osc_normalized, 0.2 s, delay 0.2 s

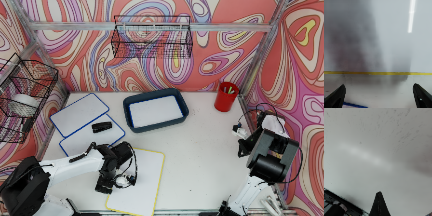R 263 -420 71, -10 29 -95, 29 -90 -31, 0. L 161 186 32, 4 20 -98, -98 18 -1, 97. Camera -140 -53 883, 65 0 -76, 0 -100 0

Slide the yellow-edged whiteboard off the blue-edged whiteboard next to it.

[0.000, 0.000, 0.000, 0.000, 0.000, 0.000, 1.00, -0.003, 0.000, -0.001, 0.000, 0.000, 0.000, -0.99]
